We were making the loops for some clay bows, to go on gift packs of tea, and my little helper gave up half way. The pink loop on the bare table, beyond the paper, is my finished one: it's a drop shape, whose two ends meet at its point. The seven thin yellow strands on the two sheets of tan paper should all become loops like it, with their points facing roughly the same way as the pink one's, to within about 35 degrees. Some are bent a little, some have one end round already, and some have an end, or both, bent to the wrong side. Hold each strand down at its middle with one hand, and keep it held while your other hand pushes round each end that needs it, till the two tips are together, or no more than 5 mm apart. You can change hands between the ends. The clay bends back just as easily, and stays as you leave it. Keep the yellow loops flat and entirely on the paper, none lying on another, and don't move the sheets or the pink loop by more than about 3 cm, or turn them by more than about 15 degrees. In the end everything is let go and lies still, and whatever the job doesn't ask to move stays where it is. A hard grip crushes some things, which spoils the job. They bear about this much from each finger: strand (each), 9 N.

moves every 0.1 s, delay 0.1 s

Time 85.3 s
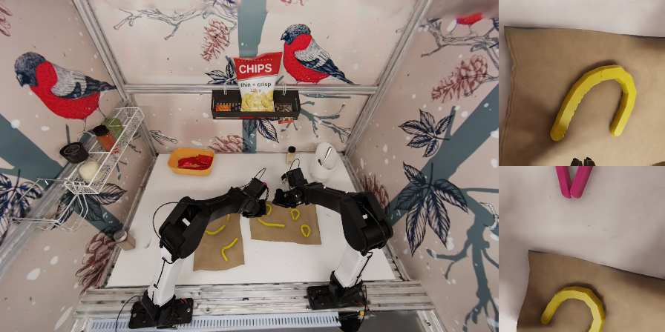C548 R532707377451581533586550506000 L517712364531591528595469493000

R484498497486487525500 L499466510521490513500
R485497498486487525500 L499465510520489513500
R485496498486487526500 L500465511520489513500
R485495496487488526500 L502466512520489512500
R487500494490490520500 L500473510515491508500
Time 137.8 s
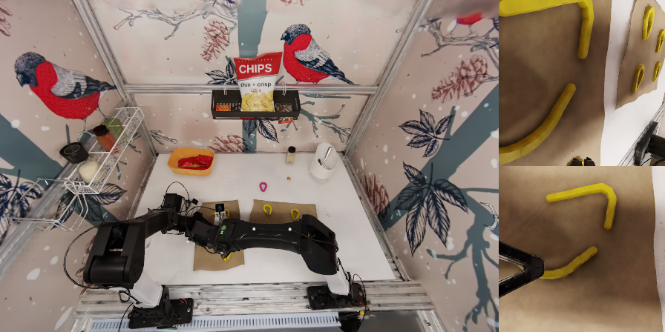C548 R478697337488581558599503517000 L467705343576563516562422510000

R492514511 L495512499500505497500
R496514508 L498508497500504497500
R502516505500500497500 L500507496500503497500
R503517504499500497500 L501507495499502496500
R504520504499500496500 L501508495498501496500
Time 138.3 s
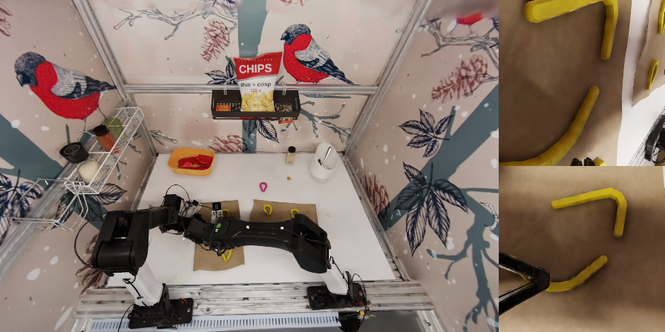C548 R475699340489581558599503516000 L465709343577563512563422508000

R505522503499500496500 L501508495498501496500
R505525502499500495500 L501510494498501497500
R505524501499500496500 L501508493499501497500
R504520502499500496500 L501506493499500497500
R504517502499500497500 L501505493499500497500
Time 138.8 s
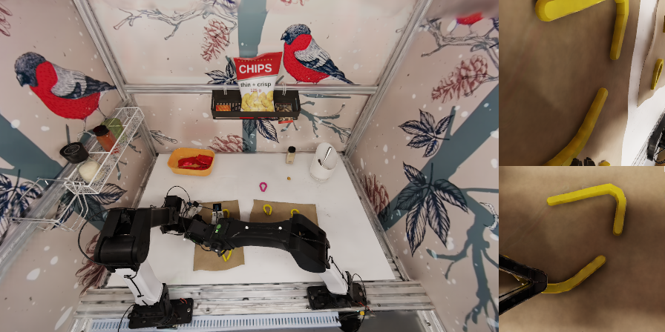C548 R476702340490581558599501515000 L465712343577563511562422508000

R502515502 L501504494498500497500
R502515502 L501503495498500497500
R503515502500500497500 L501503494498500497500
R504513502499500497500 L501503495498500497500
R503509501 L500502496
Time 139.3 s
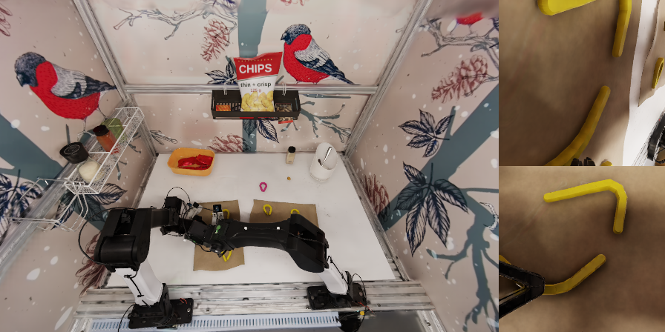C548 R476704340491581558599500515000 L466712342578562511562422508000

R500502501
hold
hold
hold
hold
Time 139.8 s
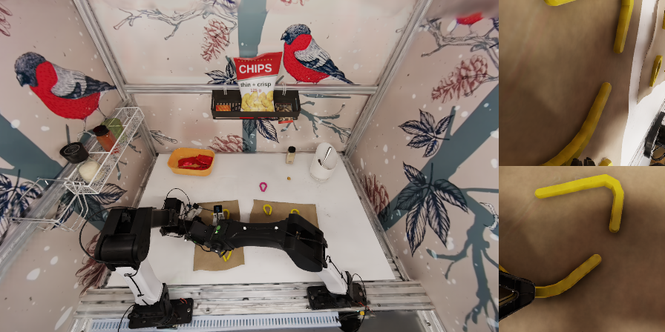C548 R477706340492582557599499515000 L466712341579561511560421509000

R495499508501498501500 L500502500
R492498517501497502500 L500504500
R490502531501496502500 L500505500
R489504539501495502500 L500505500
R489503534501494503500 L500504501
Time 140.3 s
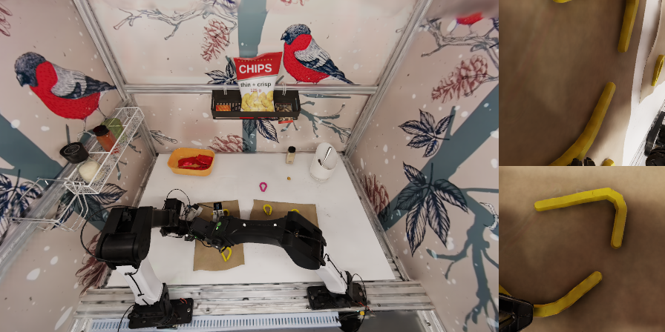C548 R476707346492581558599498517000 L466714341579561510560421509000

R489502527500493503500 L500505501
R487500522500493503500 L500505502
R486499514500494503500 L500505501
R489503508500496502500 L499505501
R493506504500497502500 L499505501
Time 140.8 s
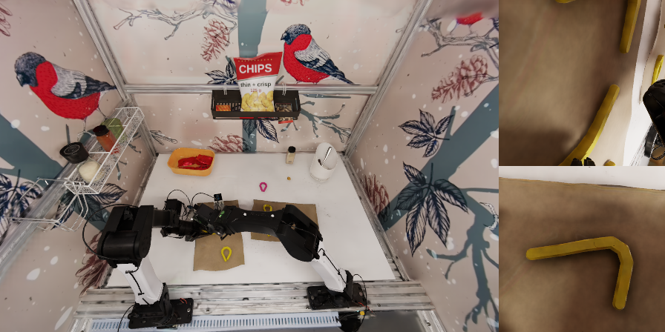C548 R475710357489581557598498522000 L466714341580559510559420509000

R495508503499498501500 L498505500
R496507503 L498504500
R498506502 L498504500
R497502501 L498504500
R497500500 L498504500
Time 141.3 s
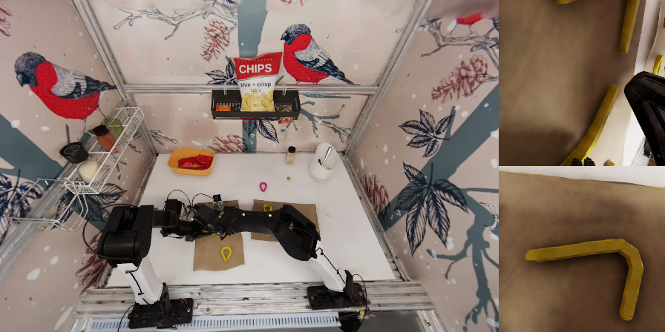C548 R475713358489581557597497523000 L466714341580559511558419508000

R497500500 L498504500
R497500500 L498504500
R498500500 L498504500
R499503500 L498503500
R500506500 L499503500
